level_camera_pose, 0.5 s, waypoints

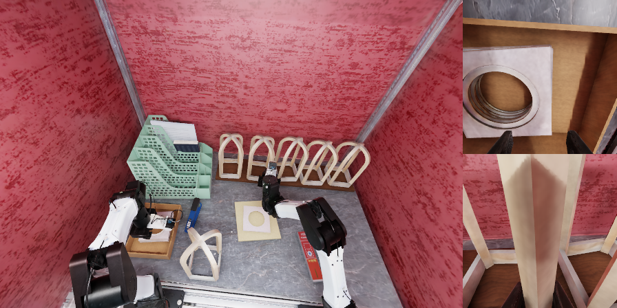R 217 771 622, 16 18 97, 99 -1 -16, 21. L -304 783 314, 0 100 0, 0 0 -100, 45. Camera 872, 2 72 69, 100 -3 0
R554693405516518597599499484021 L424696328500600500500500400045

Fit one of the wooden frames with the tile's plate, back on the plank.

R552681380508516598600501491000
